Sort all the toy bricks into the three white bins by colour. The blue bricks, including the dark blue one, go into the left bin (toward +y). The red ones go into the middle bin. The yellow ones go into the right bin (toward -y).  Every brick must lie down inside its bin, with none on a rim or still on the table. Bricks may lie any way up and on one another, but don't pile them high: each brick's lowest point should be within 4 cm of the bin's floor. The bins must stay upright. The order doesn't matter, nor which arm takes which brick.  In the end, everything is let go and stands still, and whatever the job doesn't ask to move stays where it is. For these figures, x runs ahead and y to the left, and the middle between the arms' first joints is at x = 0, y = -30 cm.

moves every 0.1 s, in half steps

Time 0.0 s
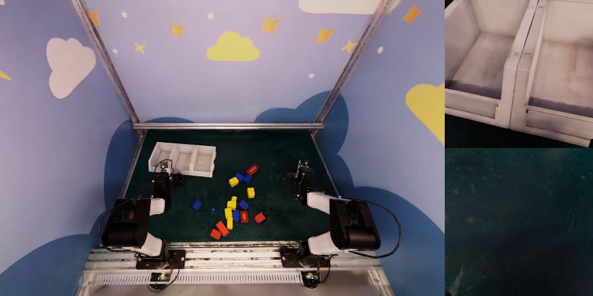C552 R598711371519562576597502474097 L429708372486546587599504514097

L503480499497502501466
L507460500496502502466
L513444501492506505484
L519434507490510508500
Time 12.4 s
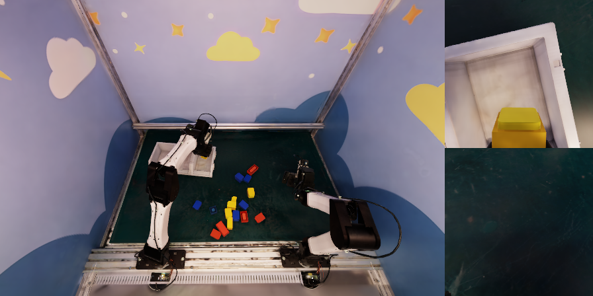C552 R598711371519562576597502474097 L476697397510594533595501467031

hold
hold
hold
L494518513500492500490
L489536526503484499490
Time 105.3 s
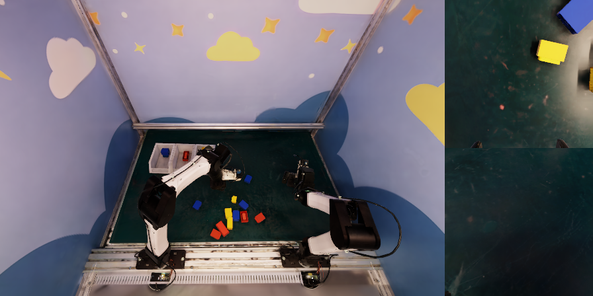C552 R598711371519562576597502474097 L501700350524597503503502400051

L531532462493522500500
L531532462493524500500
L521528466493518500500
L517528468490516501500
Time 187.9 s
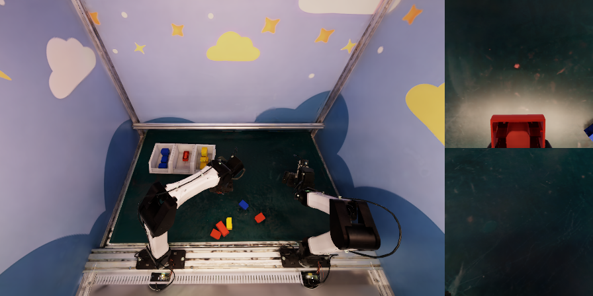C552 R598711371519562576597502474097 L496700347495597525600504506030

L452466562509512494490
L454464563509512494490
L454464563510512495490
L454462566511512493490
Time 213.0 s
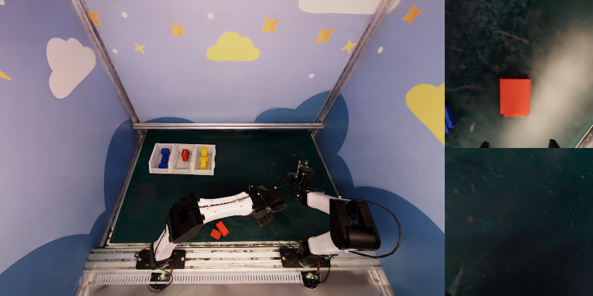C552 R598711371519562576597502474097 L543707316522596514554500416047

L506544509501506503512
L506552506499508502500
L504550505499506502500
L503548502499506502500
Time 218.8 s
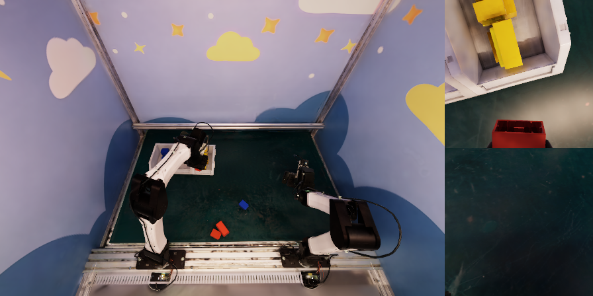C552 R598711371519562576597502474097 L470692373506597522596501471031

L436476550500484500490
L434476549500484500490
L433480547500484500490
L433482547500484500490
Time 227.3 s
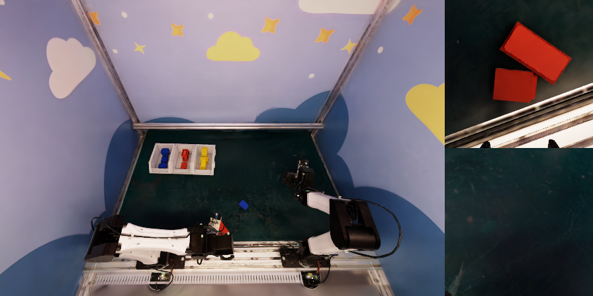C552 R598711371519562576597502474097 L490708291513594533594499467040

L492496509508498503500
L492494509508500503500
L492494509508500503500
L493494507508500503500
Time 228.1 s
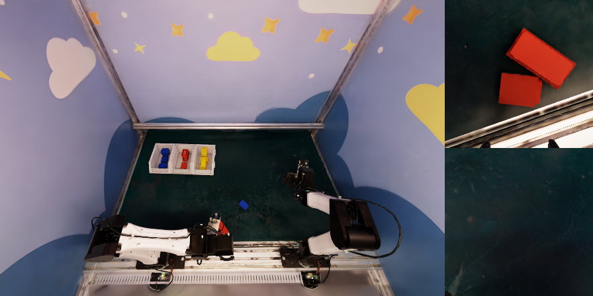C552 R598711371519562576597502474097 L489708293511593536595501468040

hold
hold
hold
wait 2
L507516504499510497509
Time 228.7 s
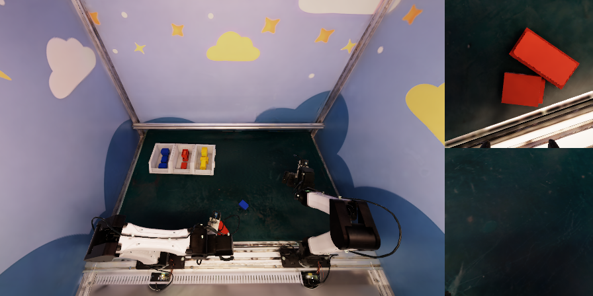C552 R598711371519562576597502474097 L489708293511593536595502468041

L510532511499520497509
L510548514499522497505
L511554516498520499500
L516540508497514498500
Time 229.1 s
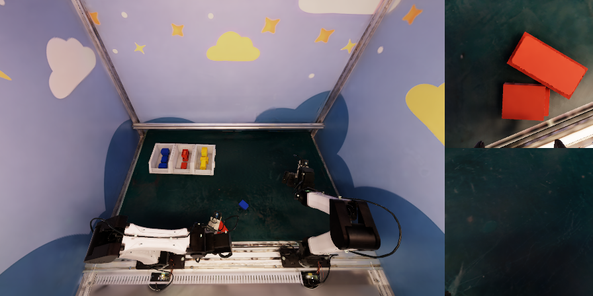C552 R598711371519562576597502474097 L489713295513592537592502461048

L518538504497510498500
L515540502497508498500
L510538504496506500500
L507536504496504500500
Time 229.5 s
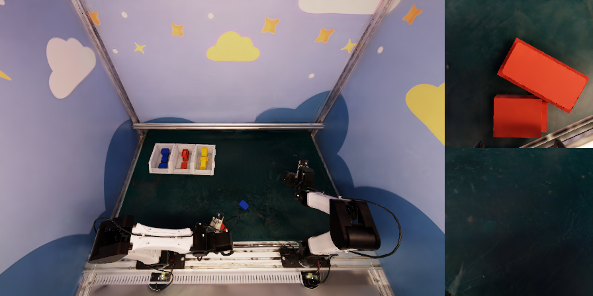C552 R598711371519562576597502474097 L491717297515592537591502459048

L508532503496504500500
L505532503496504500500
L503528499494504501500
L503528499496504500500
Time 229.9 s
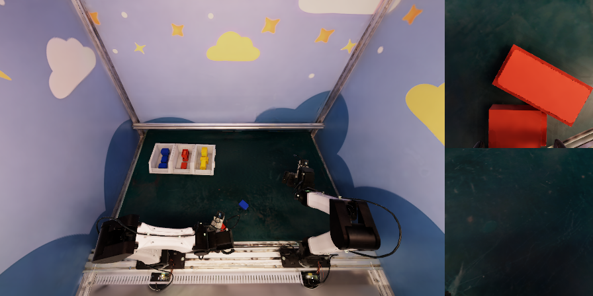C552 R598711371519562576597502474097 L492719298515592537591501459048

L503530499494504501500
L500528500494504501500
L498526499494504501500
L499520497496504500500
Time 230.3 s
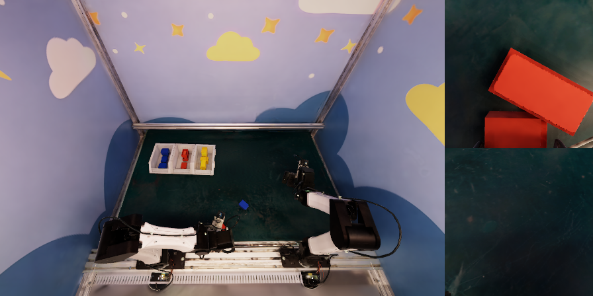C552 R598711371519562576597502474097 L492721298515592537591501459048

L498518496494504501500
L498518496494504501500
L496518495494504501500
L496514495
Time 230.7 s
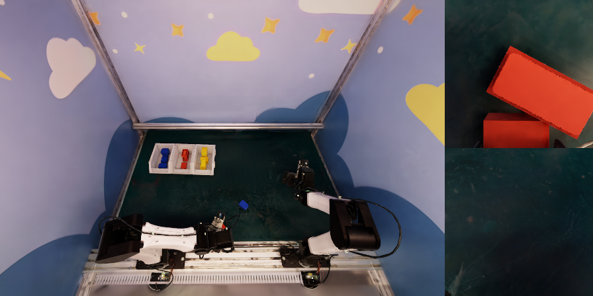C552 R598711371519562576597502474097 L492722298516592536591501458048

L498508496
hold
hold
hold
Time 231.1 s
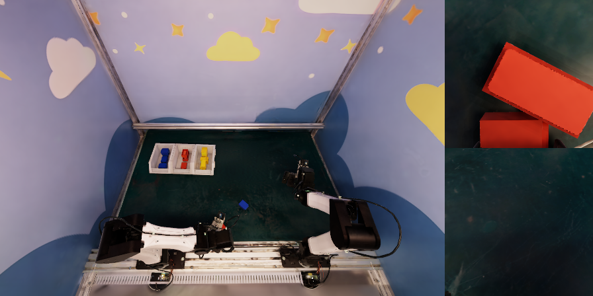C552 R598711371519562576597502474097 L492723298516592534590500457048

hold
L500500500499498502460
L500500500500498500460
L500500500500498500460
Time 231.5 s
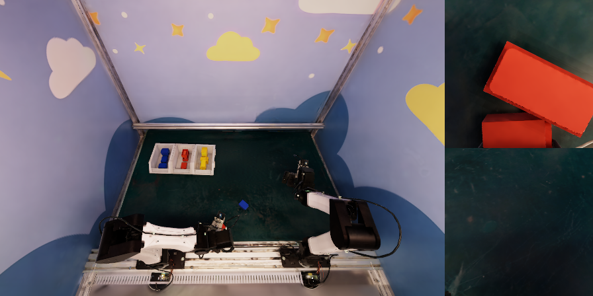C552 R598711371519562576597502474097 L492723298516592534590500457042

L500500500500498500460
L500500500500498500460
L500470500
L500442500
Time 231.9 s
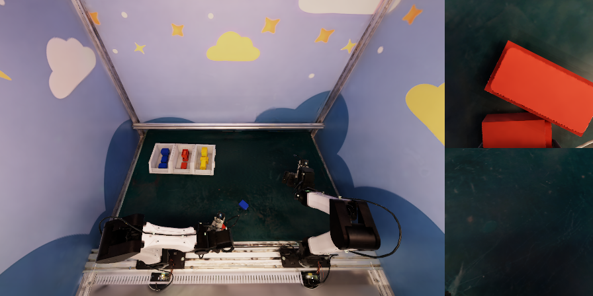C552 R598711371519562576597502474097 L492722298515593534590501457042

L497406505
L497380512
L478394531500496500490
L455422545499494506490
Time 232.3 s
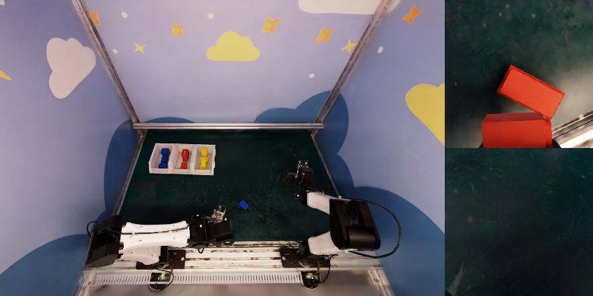C552 R598711371519562576597502474097 L493706302518592536592497461042

L441454557498494511490
L442466558499498509490
L453468560501500503490
L461466563501502498490
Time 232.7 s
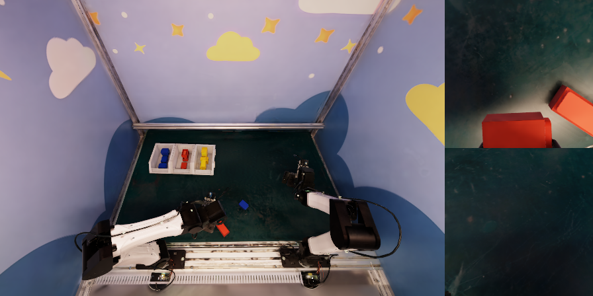C552 R598711371519562576597502474097 L482704312509593535595502469042

L466466566502504497490
L469464568503504495490
L473464570503506495490
L474464571504506493490
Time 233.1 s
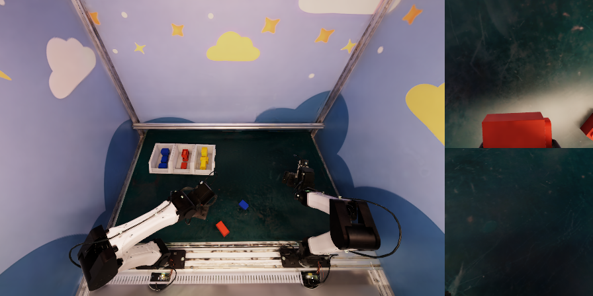C552 R598711371519562576597502474097 L474701324507594534597502475042

L475466574506506494490
L477470575505504496490
L479468579508504495490
L480466582509504494490
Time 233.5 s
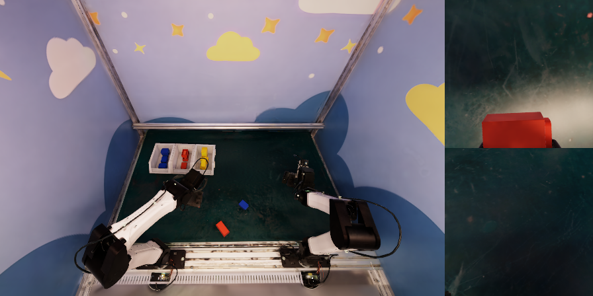C552 R598711371519562576597502474097 L466699334505594533598502480042

L477464582509504494490
L476464584510502495490
L476464587510502495490
L475464586510502495490
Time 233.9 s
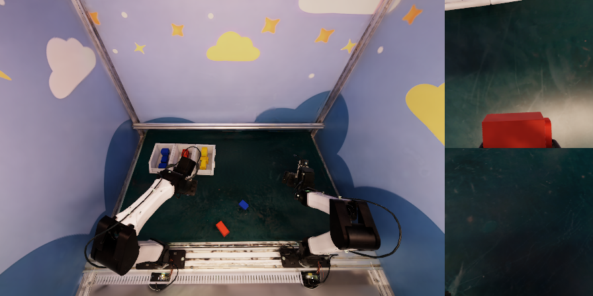C552 R598711371519562576597502474097 L460697346504594533599502484042

L474464587510502495490
L471464588512500496490
L471466588512500496490
L471468588512500496490
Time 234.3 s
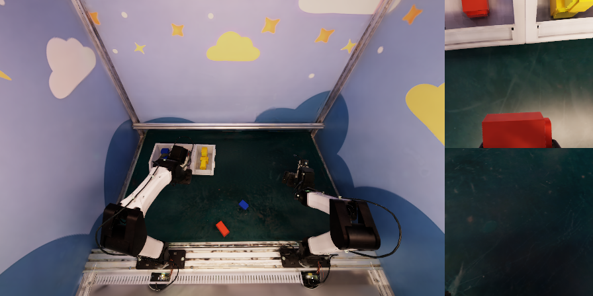C552 R598711371519562576597502474097 L452695358502594534599502489042

L470472590512498496490
L472476591512498496490
L473484592511498497490
L473492592513498499490
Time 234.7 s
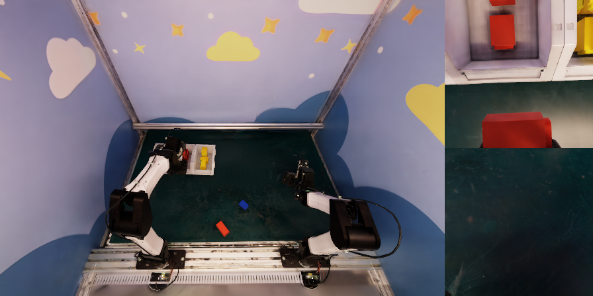C552 R598711371519562576597502474097 L446696370501594534600501494042

L477504589513498499490
L481514587514496497490
L491528579514498497490
L498538574515500498490
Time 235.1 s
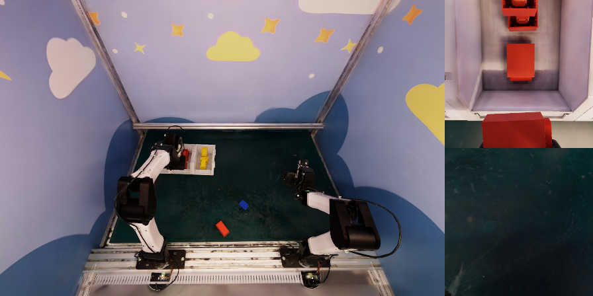C552 R598711371519562576597502474097 L442703380500594533600501497042

L504540566515502498490
L507536561515504498490
L505528553515504498490
L505512541514502497490
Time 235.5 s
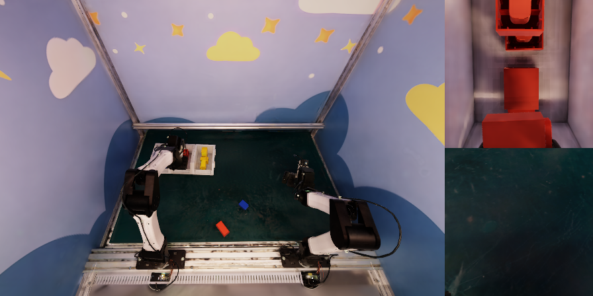C552 R598711371519562576597502474097 L442711386500594534600501497042

L505508534513502499490
L505508529511502497490
L505514527508502498490
L504516524507502497490
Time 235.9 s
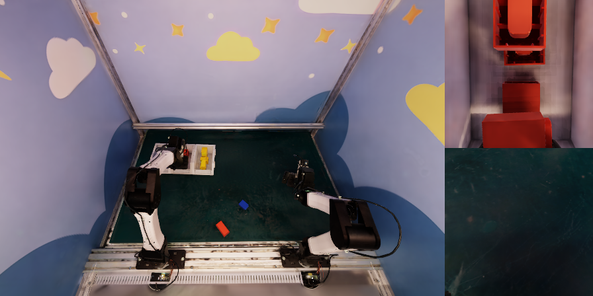C552 R598711371519562576597502474097 L443714388500593536600501497042

L505514522507502497490
L504508524508502498490
L504506524508502498490
L505506522508502498490
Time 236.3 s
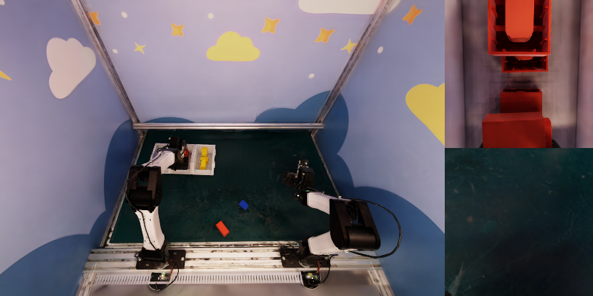C552 R598711371519562576597502474097 L443717389500593536600501497042

L504502519508502498490
L504498517508502498490
L504494517508502498490
L503494514506502499490
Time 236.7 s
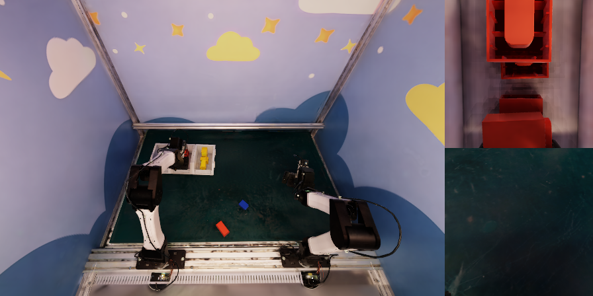C552 R598711371519562576597502474097 L443718390500593537600501497042

L503494511506502499490
L503494511506502499490
L503494511506502499490
L502494508
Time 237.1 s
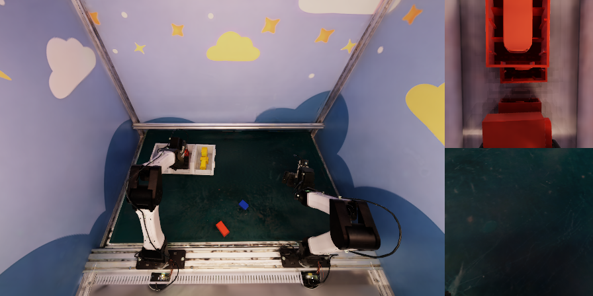C552 R598711371519562576597502474097 L443718391501592538600501497042

L501496506
hold
hold
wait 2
L500498500500500500514
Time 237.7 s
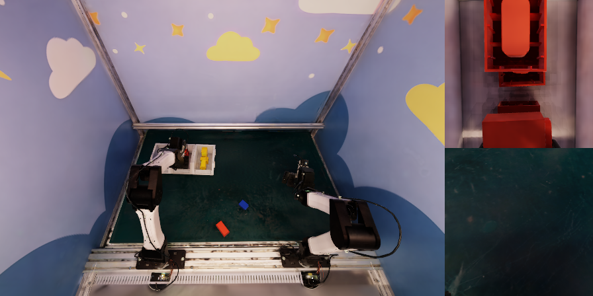C552 R598711371519562576597502474097 L443718392501592539600500496042

L500496500500500500509
L500470488500500500508
L499444476
L499402457
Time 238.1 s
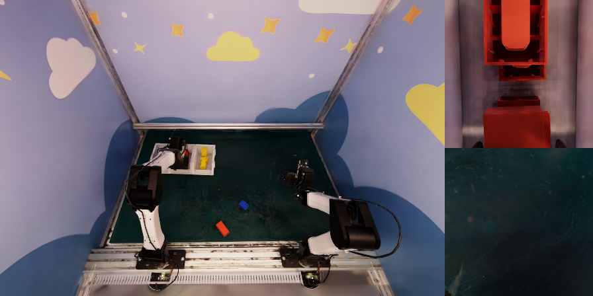C552 R598711371519562576597502474097 L443716390501593537600500496050

L499362445
L504342434503496499500
L507346424501494498500
L519384417497488498500
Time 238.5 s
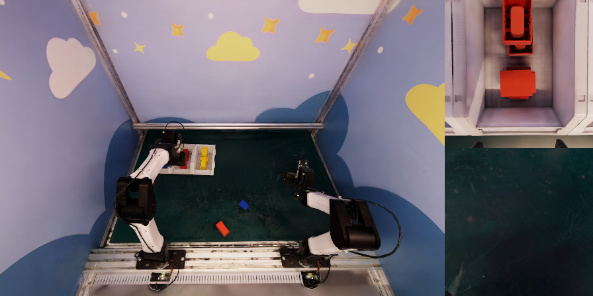C552 R598711371519562576597502474097 L443695383501591541600500497050

L527420408491484499500
L539452407488480500500
L543470404488478500500
L542484403488474500500
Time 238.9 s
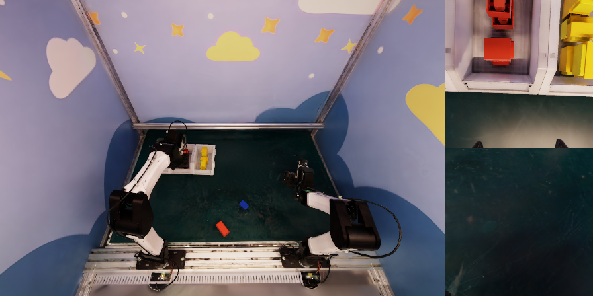C552 R598711371519562576597502474097 L451687371501592538600498502050

L537492403490472501500
L537500407493470500500
L536504412493470500500
L537508415494470501500
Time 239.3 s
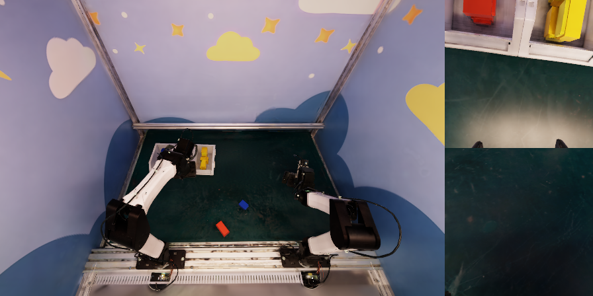C552 R598711371519562576597502474097 L460688358499594534599497510050

L536510419496470502500
L535514418496470502500
L533514421496468502500
L532516423498466503500
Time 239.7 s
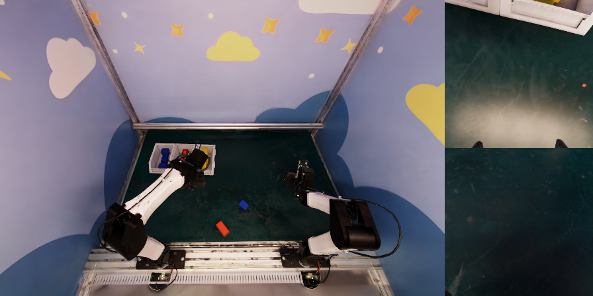C552 R598711371519562576597502474097 L469691347497595531598497519050

L532518423498466503500
L529518424498466503500
L526518424498466503500
L525516426499466506500
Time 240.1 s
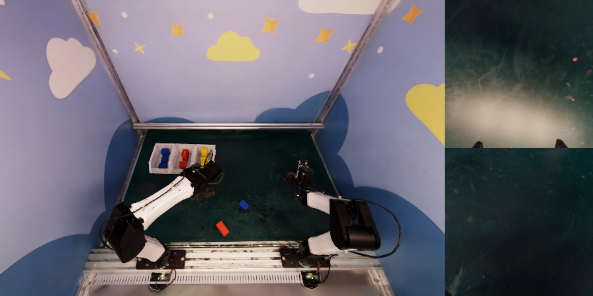C552 R598711371519562576597502474097 L479695336496596529596496528050

L526520424499468506500
L525522426497468508500
L522530427496466510500
L520532427495466511500
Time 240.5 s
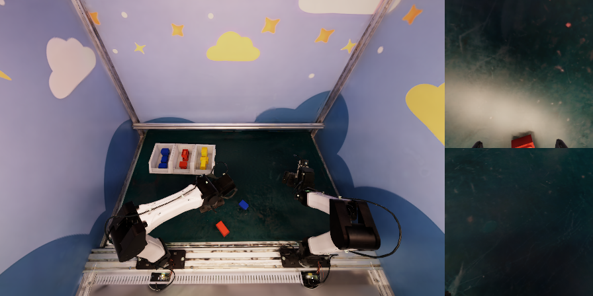C552 R598711371519562576597502474097 L488698325495596527593495537050

L521532428497466512500
L520528430498466511500
L524524432500468512500
L524516439501468510500
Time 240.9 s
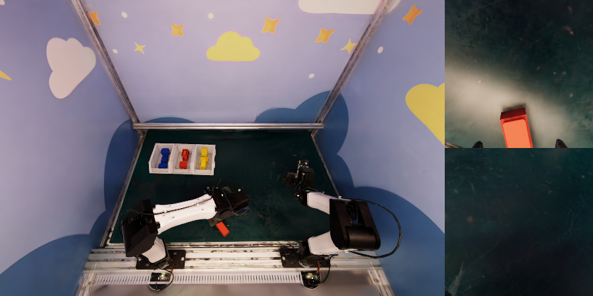C552 R598711371519562576597502474097 L496703314491597523588497547050

L521510447502472508500
L510508457502474508500
L495502471501480510500
L493502474501482510500
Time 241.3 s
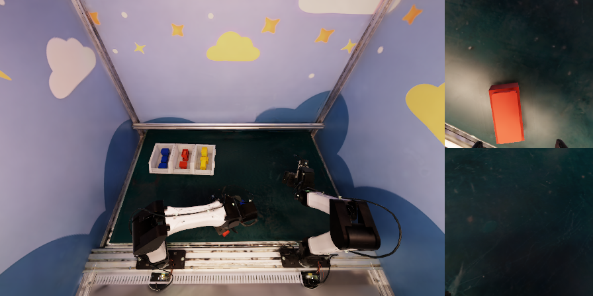C552 R598711371519562576597502474097 L502705308489597523584496554050

L493502474501486510500
L493502474500488512500
L491502473500490512500
L489500476500490512500
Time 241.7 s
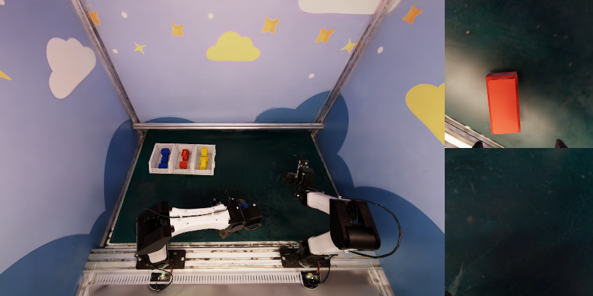C552 R598711371519562576597502474097 L504707305489597523582496558050

L486500477497490512500
L486500477497492512500
L486500477497492512500
L482500479499494513500
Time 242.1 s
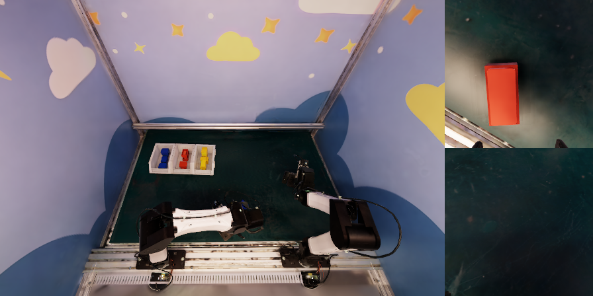C552 R598711371519562576597502474097 L506707303489597522580496560050

L479498485499494513500
L476496490499496513500
L475496491499496513500
L475496491499498513500
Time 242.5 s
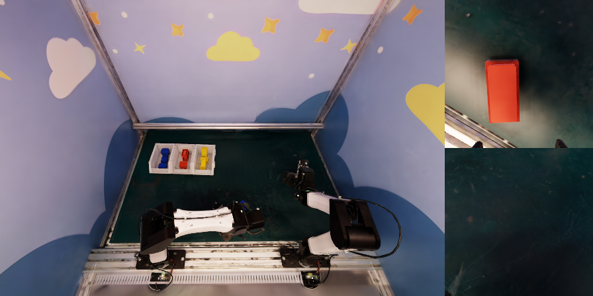C552 R598711371519562576597502474097 L506707303488597522580496560050

L476496490499498513500
L478496491500498512500
L483496494499498509500
L487498499
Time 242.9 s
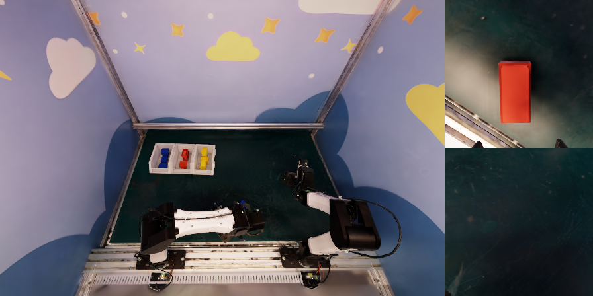C552 R598711371519562576597502474097 L504707302484596521579500561050

L493498500
hold
hold
hold
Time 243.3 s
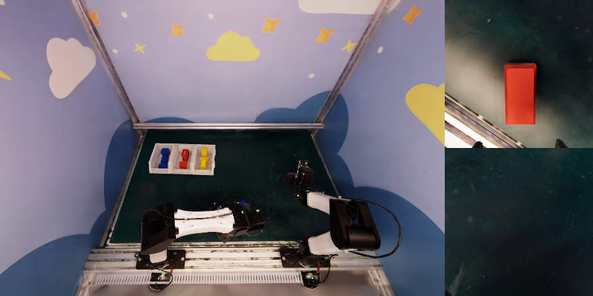C552 R598711371519562576597502474097 L503707301482596521579501562050

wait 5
L499524506
L497546512
L495544511
L491550511
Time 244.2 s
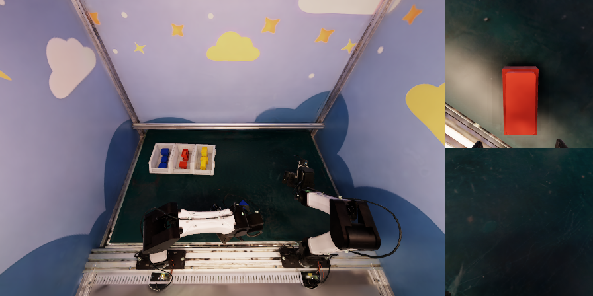C552 R598711371519562576597502474097 L503711302482596521579501562050

L494546513
L493544512
L493542512
L494536510
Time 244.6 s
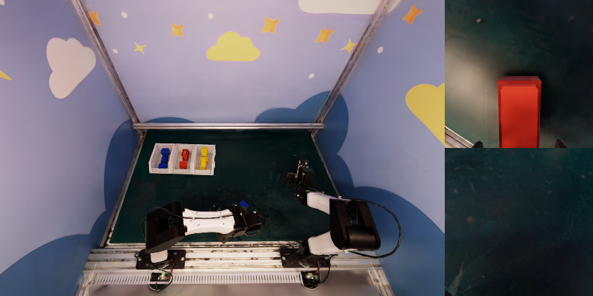C552 R598711371519562576597502474097 L502717303482596521578501562050

L494530510
L493528507
L493526507
L490528508
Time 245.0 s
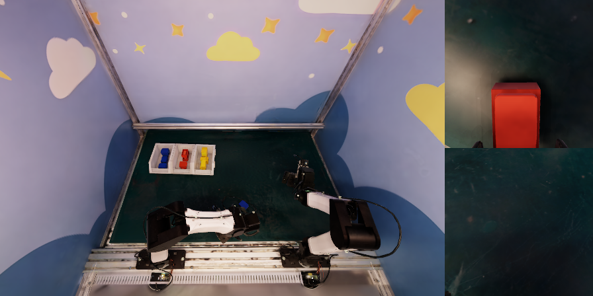C552 R598711371519562576597502474097 L502720304483596521579500562050

L489528507
L490522505
L492516505
L492512505
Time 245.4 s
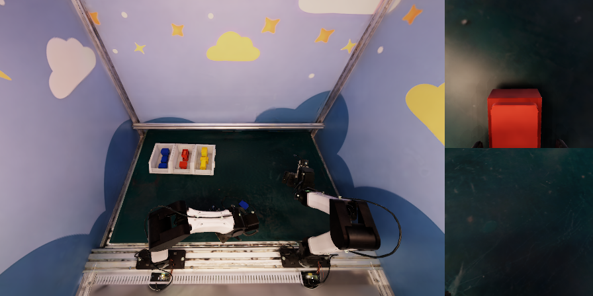C552 R598711371519562576597502474097 L502722304484596521579500562050

L491510504
L489510503
L489510503
L490508501
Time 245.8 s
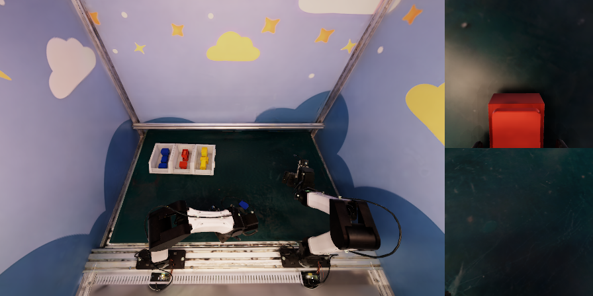C552 R598711371519562576597502474097 L501723305483596521579500561050

L494504501
hold
hold
hold
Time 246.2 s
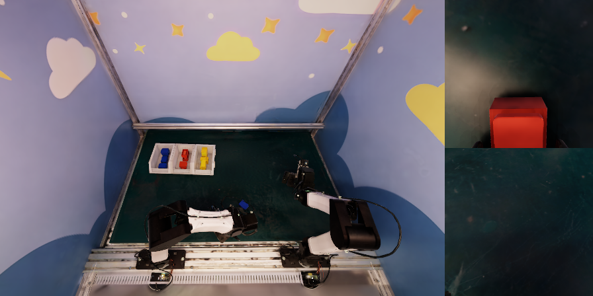C552 R598711371519562576597502474097 L501723305483596521579501561050

L500500500500500500460
L500500500500500500460
L500498500500500500469
L498498499500500500470
